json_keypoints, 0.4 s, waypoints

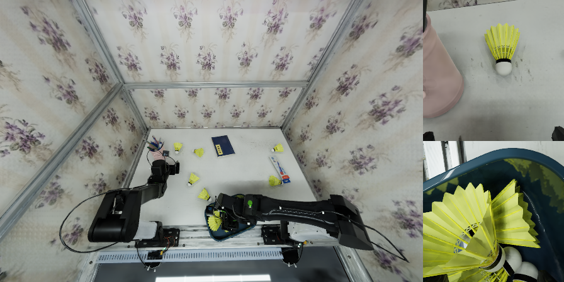R 72 -12 72, 3 34 -94, 99 -12 -1, 67. L 380 300 78, 88 2 -47, -2 -100 -9, 89. Camera -58 53 791, 65 -2 -76, -2 -100 1
{"right": {"points": [68.4, -53.1, 184.6, 29.0, -7.2, 72.3, 115.1, -17.5, 71.3]}, "left": {"points": [273.6, 297.0, 133.8, 378.3, 245.3, 72.3, 380.9, 354.2, 82.7]}}

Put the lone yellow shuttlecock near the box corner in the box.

{"right": {"points": [88.0, -96.8, 234.4, 48.9, -57.9, 119.2, 136.5, -65.5, 120.4]}, "left": {"points": [273.7, 297.0, 133.9, 378.3, 245.3, 72.5, 381.0, 354.2, 82.9]}}
